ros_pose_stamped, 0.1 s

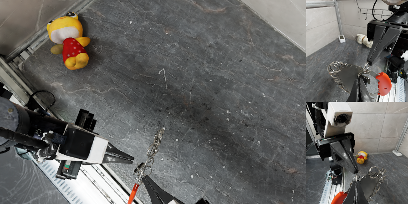R 126 -16 354, 13 98 -15, 99 -13 -1, 1. L 124 43 343, 47 -85 -26, -88 -48 0, 4. Camera 145 -2 750, 19 18 -97, 70 -71 0
right_pose: {position: {x: 0.1257, y: -0.0161, z: 0.3544}, orientation: {x: -0.572, y: -0.496, z: -0.489, w: 0.433}}
right_gripper: {position: 0.0010}
left_pose: {position: {x: 0.1239, y: 0.0428, z: 0.3428}, orientation: {x: 0.682, y: -0.403, z: 0.525, w: 0.309}}
left_gripper: {position: 0.0041}

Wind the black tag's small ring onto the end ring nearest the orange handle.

right_gripper: {position: 0.0000}
left_pose: {position: {x: 0.1239, y: 0.0426, z: 0.3426}, orientation: {x: 0.683, y: -0.403, z: 0.525, w: 0.309}}
left_gripper: {position: 0.0048}
